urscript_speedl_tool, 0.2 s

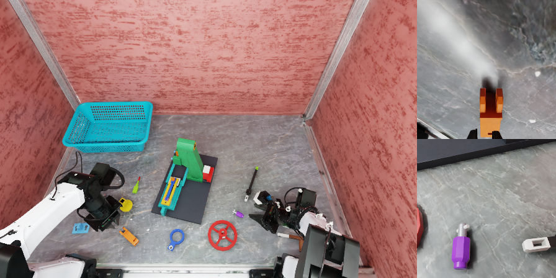R 175 831 339, -73 54 43, 51 0 86, 39. L -312 803 281, 12 99 -9, 59 0 81, 12. Camera 882, 1 78 63, 100 -1 0

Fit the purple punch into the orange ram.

speedl(in_tool([-0.027, -0.008, -0.007, -0.03, 0.03, -0.18]), a=5) # right
rq_move(153) # right
speedl(in_tool([0.000, 0.000, 0.000, 0.00, 0.00, 0.00]), a=5) # left
rq_move(227) # left
